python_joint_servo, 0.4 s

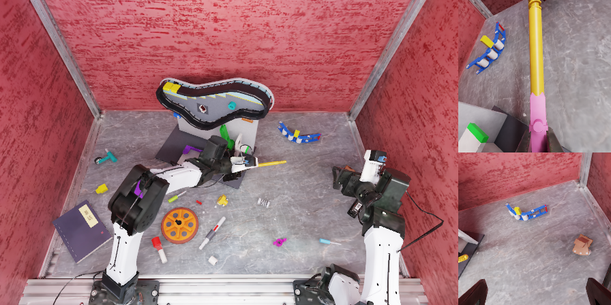R joints -24 52 42 -23 -24 0, 301 -375 231, 87 3 -49, -9 -97 -21, 91. L joints -35 120 76 6 26 47, 406 -70 94, 32 -78 -54, -91 -9 -41, 14. Camera -132 21 962, 57 -3 -82, -1 -100 3
right.servo_j([-0.424, 0.901, 0.732, -0.399, -0.412, 0.000])
right.gripper.move(0.091)
left.servo_j([-0.603, 2.090, 1.328, 0.112, 0.461, 0.829])
left.gripper.move(0.014)

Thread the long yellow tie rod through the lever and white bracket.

left.servo_j([-0.438, 2.036, 1.163, 0.451, 0.595, 1.023])
left.gripper.move(0.000)
